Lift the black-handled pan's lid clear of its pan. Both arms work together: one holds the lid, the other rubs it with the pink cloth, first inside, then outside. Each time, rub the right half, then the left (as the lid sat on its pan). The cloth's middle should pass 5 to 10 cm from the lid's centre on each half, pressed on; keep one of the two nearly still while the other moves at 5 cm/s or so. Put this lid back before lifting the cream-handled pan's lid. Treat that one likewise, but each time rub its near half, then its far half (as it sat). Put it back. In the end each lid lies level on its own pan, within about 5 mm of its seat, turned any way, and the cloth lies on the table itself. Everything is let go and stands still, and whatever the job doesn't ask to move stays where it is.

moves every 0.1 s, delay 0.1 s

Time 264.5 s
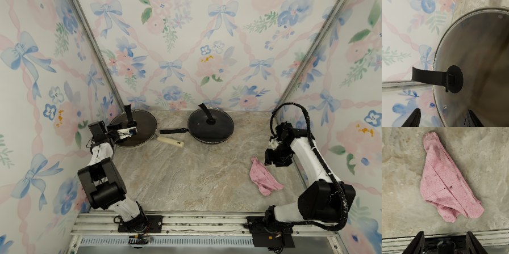C551 R609686337500600500599500487049 L413677392517546587518586452053

hold
hold
hold
hold
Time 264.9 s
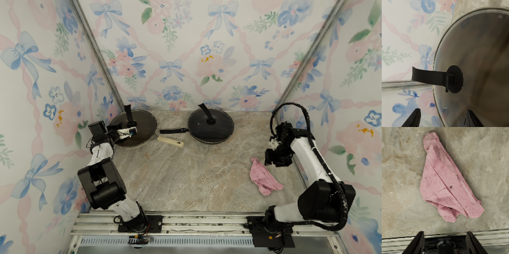C551 R609686337500600500599500487049 L413677392517546587518586452053

hold
hold
hold
hold
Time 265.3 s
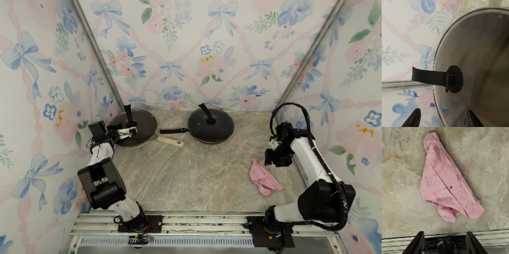C551 R609686337500600500599500487049 L413677392517546587518586452053

done
